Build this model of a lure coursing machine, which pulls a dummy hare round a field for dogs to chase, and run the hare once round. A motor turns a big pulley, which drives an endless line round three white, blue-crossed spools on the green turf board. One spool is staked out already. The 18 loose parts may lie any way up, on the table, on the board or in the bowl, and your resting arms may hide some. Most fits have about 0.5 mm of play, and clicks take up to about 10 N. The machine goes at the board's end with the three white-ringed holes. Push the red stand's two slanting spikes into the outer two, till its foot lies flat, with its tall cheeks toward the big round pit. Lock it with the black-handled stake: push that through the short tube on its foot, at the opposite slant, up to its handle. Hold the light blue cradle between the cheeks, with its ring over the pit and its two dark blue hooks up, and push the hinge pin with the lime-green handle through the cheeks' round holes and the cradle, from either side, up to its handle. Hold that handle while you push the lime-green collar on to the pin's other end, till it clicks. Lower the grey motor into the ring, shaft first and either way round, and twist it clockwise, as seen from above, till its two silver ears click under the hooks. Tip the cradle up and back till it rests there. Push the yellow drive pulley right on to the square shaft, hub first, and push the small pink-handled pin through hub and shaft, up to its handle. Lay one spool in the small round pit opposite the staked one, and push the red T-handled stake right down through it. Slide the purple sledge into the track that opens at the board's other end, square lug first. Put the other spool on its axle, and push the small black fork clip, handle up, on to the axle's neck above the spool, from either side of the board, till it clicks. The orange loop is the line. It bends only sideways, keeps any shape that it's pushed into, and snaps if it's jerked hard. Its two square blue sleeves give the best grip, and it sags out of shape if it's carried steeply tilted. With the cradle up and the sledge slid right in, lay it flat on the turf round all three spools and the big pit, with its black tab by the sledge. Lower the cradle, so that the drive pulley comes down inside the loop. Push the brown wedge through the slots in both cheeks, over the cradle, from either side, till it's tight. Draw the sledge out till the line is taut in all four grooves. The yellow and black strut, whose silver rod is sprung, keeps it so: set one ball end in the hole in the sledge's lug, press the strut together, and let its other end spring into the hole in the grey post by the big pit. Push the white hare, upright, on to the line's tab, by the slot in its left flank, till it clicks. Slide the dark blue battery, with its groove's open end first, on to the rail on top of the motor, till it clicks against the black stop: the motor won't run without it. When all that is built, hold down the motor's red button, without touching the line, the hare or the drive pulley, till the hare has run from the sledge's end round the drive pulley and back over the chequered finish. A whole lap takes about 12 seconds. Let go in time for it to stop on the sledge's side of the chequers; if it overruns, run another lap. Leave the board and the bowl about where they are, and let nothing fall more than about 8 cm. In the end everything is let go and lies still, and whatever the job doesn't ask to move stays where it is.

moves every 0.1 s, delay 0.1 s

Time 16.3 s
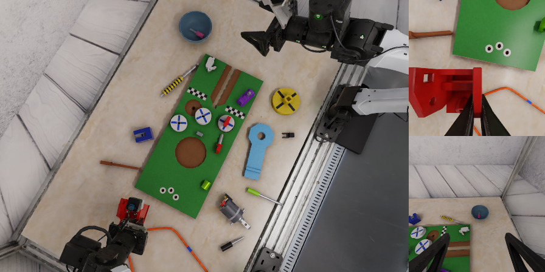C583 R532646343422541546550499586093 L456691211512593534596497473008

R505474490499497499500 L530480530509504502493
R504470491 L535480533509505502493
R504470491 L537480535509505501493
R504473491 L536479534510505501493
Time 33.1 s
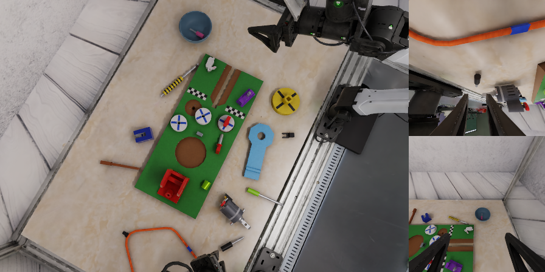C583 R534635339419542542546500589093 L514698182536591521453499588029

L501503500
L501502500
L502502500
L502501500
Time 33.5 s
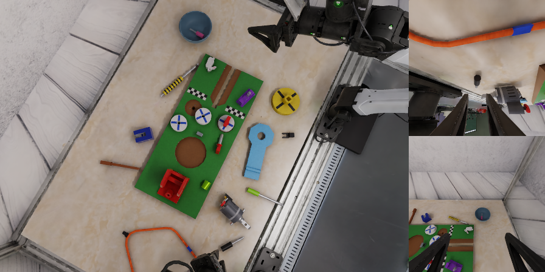C583 R534635339419542542546500589093 L514699182536591521452499588029

L502501500
hold
hold
hold
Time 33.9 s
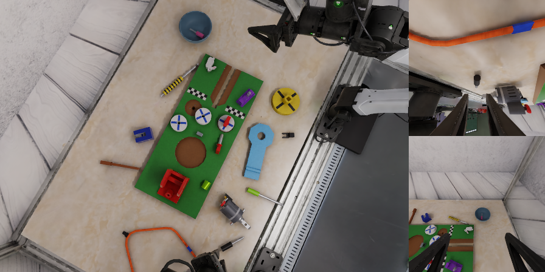C583 R534635339419542542546500589093 L514699182536591520453499588029

hold
L501504501
L502508502500501501500
L503511503
L502512504
L501512505500501502500
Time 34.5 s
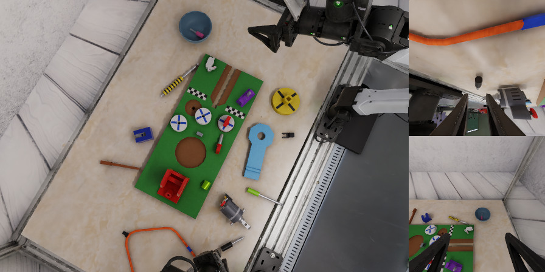C583 R534635339419542542546500589093 L516701183538591519454500589029

L500512505
L500512505
L500512505501500502500
L499508504
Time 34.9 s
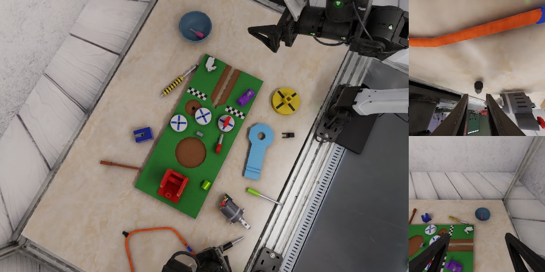C583 R534635339419542542546500589093 L518705184538591518456501590029

L499507504
L499507504
L500508503
L501508503
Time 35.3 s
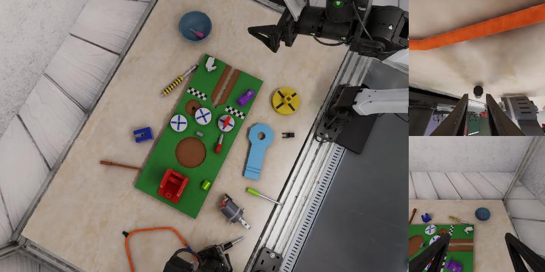C583 R534635339419542542546500589093 L519707184537591517456501590029

L501507503
L502507503501500501500
L500505503
L498502503
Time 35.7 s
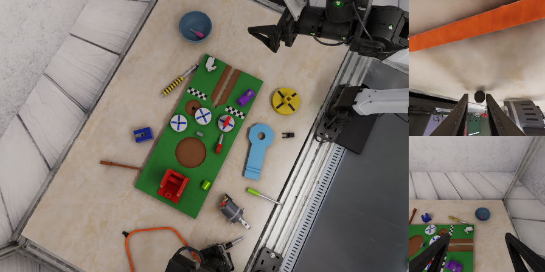C583 R534635339419542542546500589093 L520710184537591517456501590029

L497501502
L498500502
L498500502
L499500502
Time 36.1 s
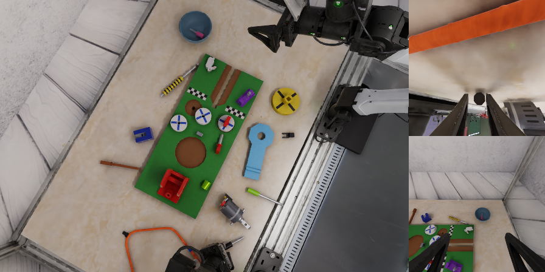C583 R534635339419542542546500589093 L520710184537592517456501590029

L499499502
hold
hold
hold
L500499501500500500471
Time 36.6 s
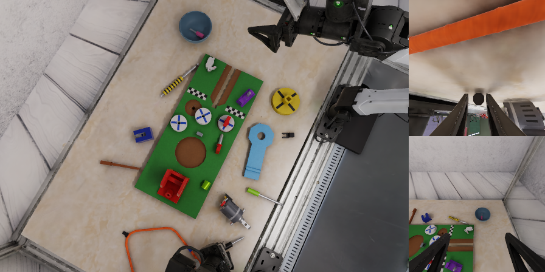C583 R534635339419542542546500589093 L520710185536592517456501590029

L499500501500500500471
L499500500500500500485
L499500500500500500486
L499500500500500500486
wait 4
L498485499497500500490
L497470498494499499490
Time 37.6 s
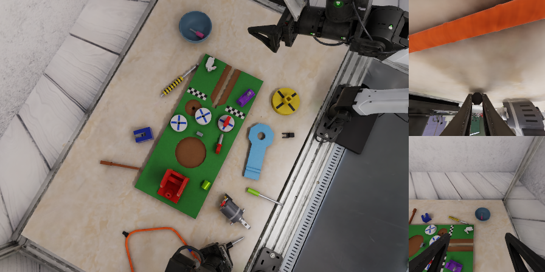C583 R534635339419542542546500589093 L519710185537591517456501590015

L498471498494499499490
L494468499493499503490
L493467499491499505490
L485460501490499509490
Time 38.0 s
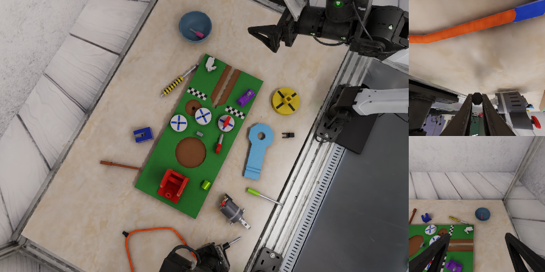C583 R534635339419542542546500589093 L516702187535593515455502589015

L488470499492498507490
L486474500491497509490
L483477502489497510490
L477475506489498513490
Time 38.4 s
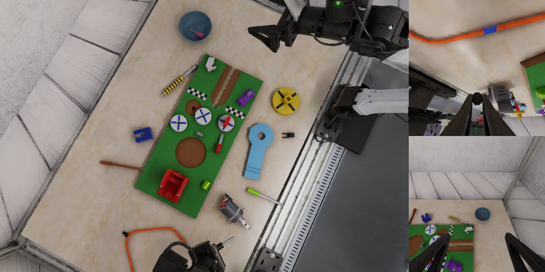C583 R534635339419542542546500589093 L510693189526596510454503589015

L469476510490497517490
L467481509489495518490
L472486506490495515490
L467487508491494518490
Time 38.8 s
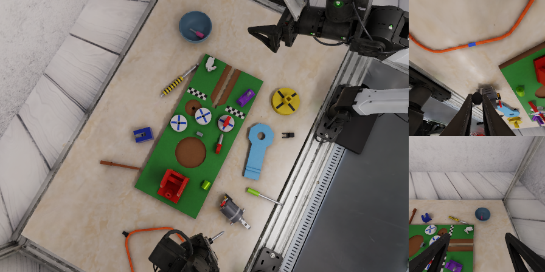C583 R534635339419542542546500589093 L502686194511599503453502588015

L462487511492493521490
L466489511494494519490
L461488514495493521490
L457488515496492523490
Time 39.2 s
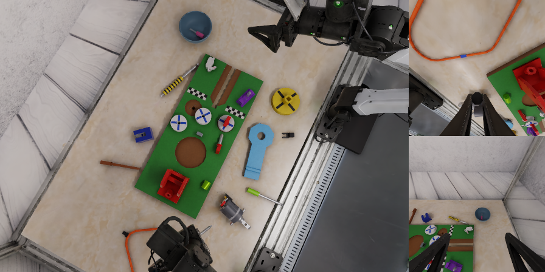C583 R534635339419542542546500589093 L494683199496600497449501586015

L463489513497494521490
L460489515498493523490
L456488516499492525490
L461489514500493522490
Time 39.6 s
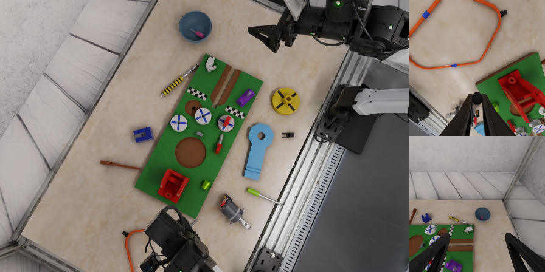C583 R534635339419542542546500589093 L485682203480598493445495584015

L460490518501492523490
L461491519502491523490
L464491518502492521490
L468495518503493520490
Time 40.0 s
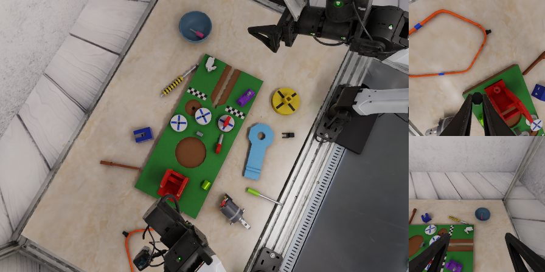C583 R534635339419542542546500589093 L477682208466594491442486580015

L473497516503494518490
L477499516502495516490
L482503513501496513490
L486503507500496510490
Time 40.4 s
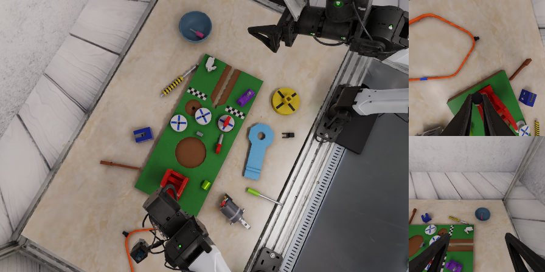C583 R534635339419542542546500589093 L471682213455589492441477577015

L489503504500497508490
L491503503500497508490
L493504504499498507490
L495506504498499506490
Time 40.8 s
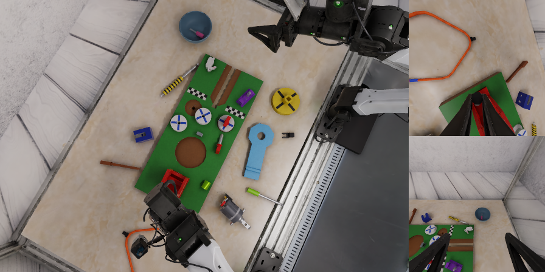C583 R534635339419542542546500589093 L469684215452587492440474576015

L494506504499499506490
L494504502499498506490
L494501501499498506490
L494499500499498506490
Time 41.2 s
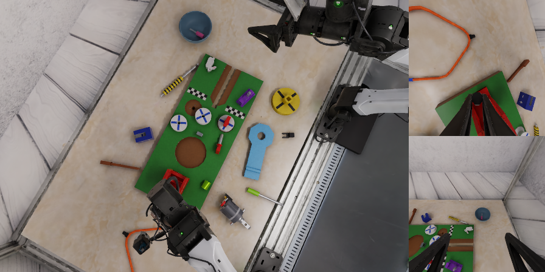C583 R534635339419542542546500589093 L470686217451587492440473576015

L494498499499499505490
L494498498498499505490
L495498498498499505490
L496499498498499504490
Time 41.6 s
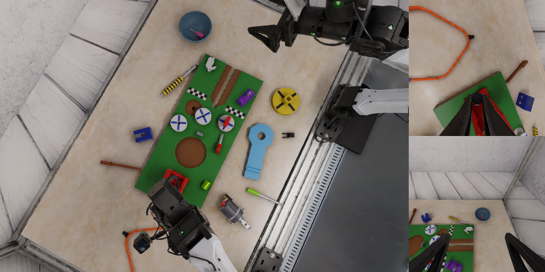C583 R534635339419542542546500589093 L469686217449586492440472575015

L497499499
L498499500
hold
hold
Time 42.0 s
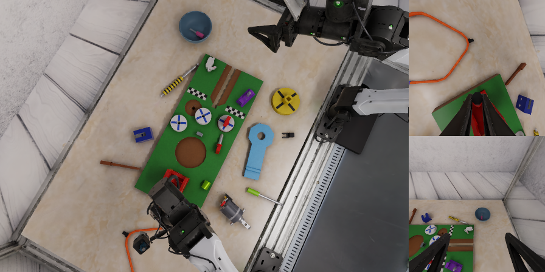C583 R534635339419542542546500589093 L468686216447584490441472575015

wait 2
L501501502500500501490
L502502503500500502490
L502503503
L501502501
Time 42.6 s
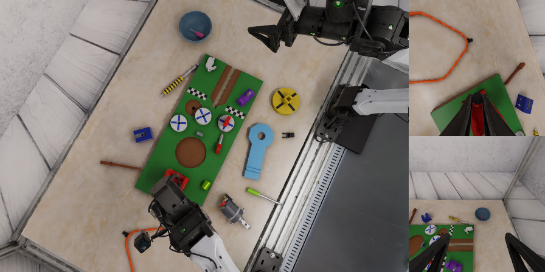C583 R534635339419542542546500589093 L469686217446584490441471576015

hold
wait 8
L500502500
L500503501
L501505502
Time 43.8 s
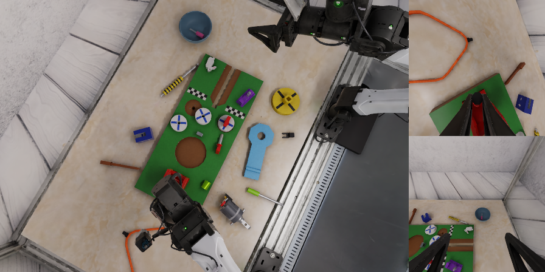C583 R534635339419542542546500589093 L469687218445583490441471575015

L501505503
L502505504
L502505504
L502504503
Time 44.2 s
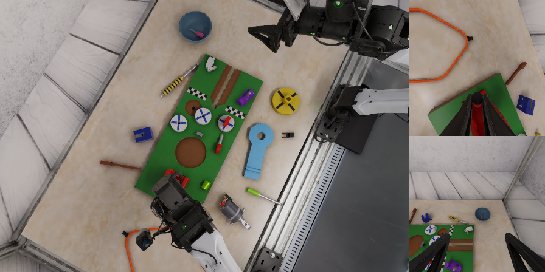C583 R534635339419542542546500589093 L469688218445583490441471575015

L501502502
L501502501
hold
hold
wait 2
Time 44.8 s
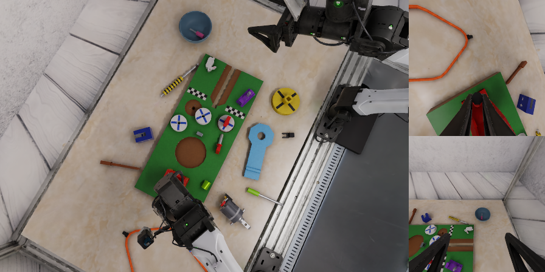C583 R534635339419542542546500589093 L469689219445583490441470575015

hold
L501504503501499501490
L502509507
L503514510
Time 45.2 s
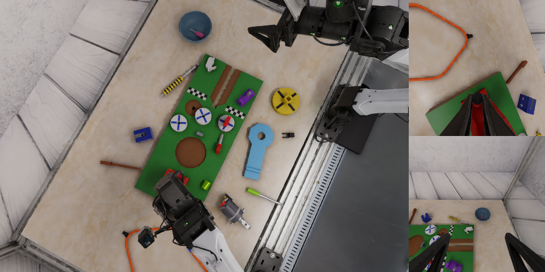C583 R534635339419542542546500589093 L469689219445583490441470575015

L503515511
L505516511501500500490
L506516511501500499490
L509515510502501496490
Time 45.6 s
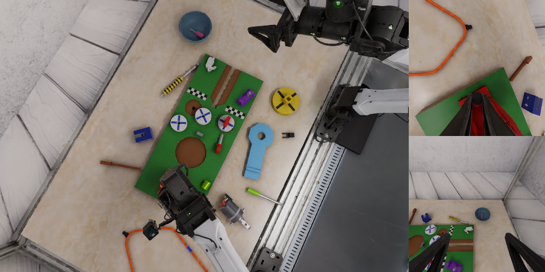C583 R534635339419542542546500589093 L471695223445583490441470575015

L510513509502502494490
L512514509503503492490
L513515509503503492490
L515517510503504491490
L517519511503504490490
L519520511503505489490
L521522512504505488490
L523524513504506487490
L523525514504506487490
L523525513504506487490
L523525513504506487490
L523525513504506487490
